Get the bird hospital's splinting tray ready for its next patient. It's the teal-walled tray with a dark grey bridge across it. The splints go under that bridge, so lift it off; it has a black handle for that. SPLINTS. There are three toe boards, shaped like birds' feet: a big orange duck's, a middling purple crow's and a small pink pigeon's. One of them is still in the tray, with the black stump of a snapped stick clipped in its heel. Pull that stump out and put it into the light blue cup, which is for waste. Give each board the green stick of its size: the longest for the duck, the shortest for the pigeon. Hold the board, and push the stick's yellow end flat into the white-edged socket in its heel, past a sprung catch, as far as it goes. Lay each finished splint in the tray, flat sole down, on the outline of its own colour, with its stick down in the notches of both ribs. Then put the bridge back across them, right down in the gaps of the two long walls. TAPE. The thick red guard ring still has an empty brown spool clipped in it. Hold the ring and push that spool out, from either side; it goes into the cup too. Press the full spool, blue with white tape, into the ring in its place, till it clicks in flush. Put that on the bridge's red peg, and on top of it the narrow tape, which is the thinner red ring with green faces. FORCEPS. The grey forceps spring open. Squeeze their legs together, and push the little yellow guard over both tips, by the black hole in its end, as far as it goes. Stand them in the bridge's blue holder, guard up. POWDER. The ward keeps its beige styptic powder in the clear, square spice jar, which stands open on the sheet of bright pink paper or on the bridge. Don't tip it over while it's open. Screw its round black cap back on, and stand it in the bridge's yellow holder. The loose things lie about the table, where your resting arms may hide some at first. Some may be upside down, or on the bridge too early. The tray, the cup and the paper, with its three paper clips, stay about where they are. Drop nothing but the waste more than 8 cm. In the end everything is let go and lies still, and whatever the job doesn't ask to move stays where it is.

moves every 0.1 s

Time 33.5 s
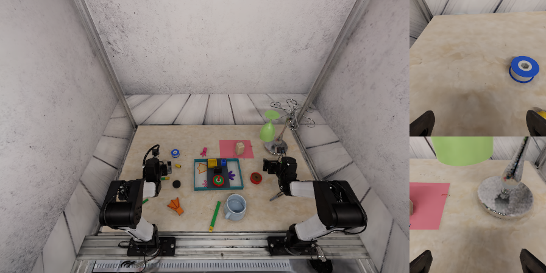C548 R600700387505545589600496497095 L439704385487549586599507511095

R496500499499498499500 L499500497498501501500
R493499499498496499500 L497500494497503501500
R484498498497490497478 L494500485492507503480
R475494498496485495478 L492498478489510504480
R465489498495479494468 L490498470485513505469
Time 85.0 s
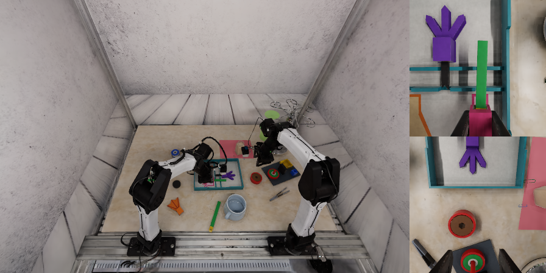C548 R571686374478598502496497600051 L513709360543590502502501400020

R502500491496500499500
R501503496
R500502499
R500502501
R500502502
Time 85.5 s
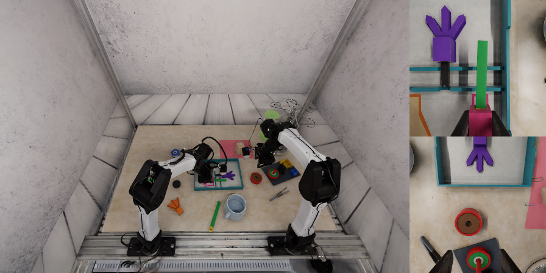C548 R571685372479598499496500600051 L513709360543590502502501400020

R500502502
R500502502
R499502502
R500502502
R500502502
R500502502
R499502502
R499501502
R499501501
R499501501
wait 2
L500502500
L500505500500498500490
L500508499
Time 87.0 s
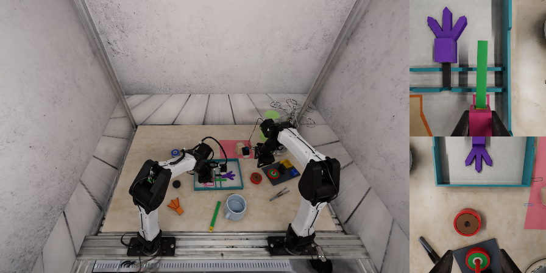C548 R571686372479598499496500600051 L514709360544590503502502400020

L500511498500497500490
L498515496498497500490
L497518494498496501490
L496518495498496501490
L496517495498496501490
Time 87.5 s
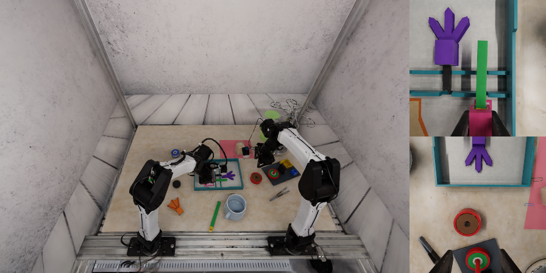C548 R571686372479598499496500600051 L514711360545589505504503400019

L496514496498497501490
L496511496498497501490
L496510496498498502490
L495510495497498502490
L495510494497498502490
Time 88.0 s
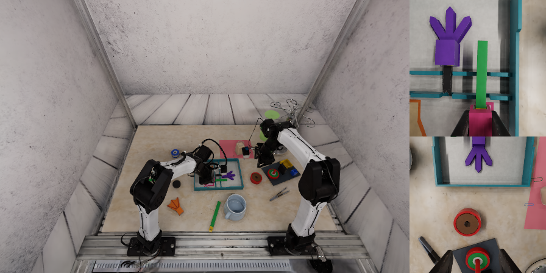C548 R571686372479598499496500600051 L515712361546589506505504400019

L495510494497498502490
L496508495498498502490
L497505497
L498502499
hold
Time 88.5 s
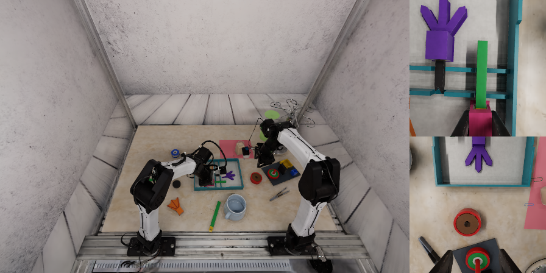C548 R571686372479598499496500600051 L514714359544590505507502400019

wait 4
L500501500
L501502499499500500490
L500504499
L500505499498500501490
L500505499
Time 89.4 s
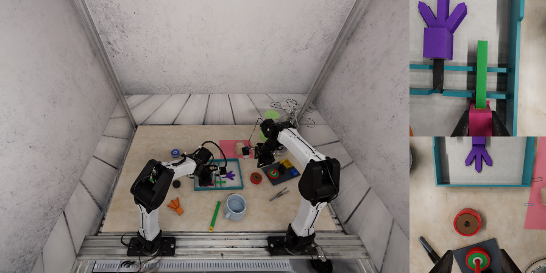C548 R571686372479598499496500600051 L513715359543590504507501400019

L500504499
L500503501
L500502503
L500503504
L501502505
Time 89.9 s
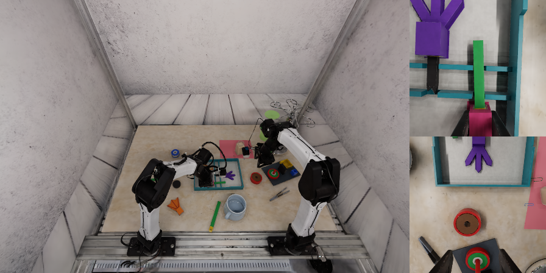C548 R571686372479598499496500600051 L513717359543590503507500400019

L501501505
L501500503
L501500502
L501501502
hold
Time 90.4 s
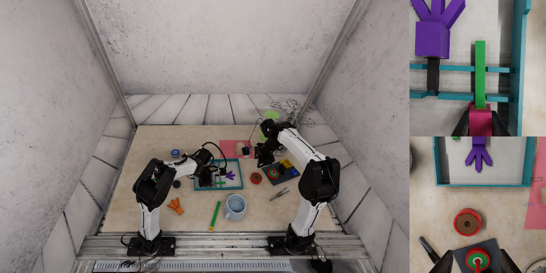C548 R571686372479598499496500600051 L513718359543590503507500400019

hold
hold
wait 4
L500501499500500501515
L500501499500500501515
L500501499500500500513
